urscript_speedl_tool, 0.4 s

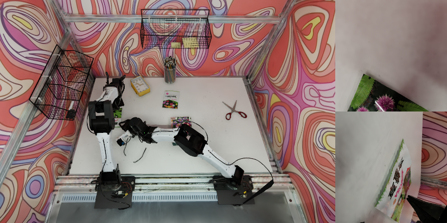R -270 956 515, -79 41 45, -36 -91 20, 45. L -350 964 646, -36 93 11, 84 27 47, 0. Camera 985, 0 84 54, 100 0 0

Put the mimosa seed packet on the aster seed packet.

speedl(in_tool([0.000, -0.004, 0.005, 0.00, 0.00, 0.00]), a=5) # right
rq_move(131) # right
speedl(in_tool([-0.001, 0.003, 0.003, 0.00, 0.00, 0.00]), a=5) # left
rq_move(255) # left
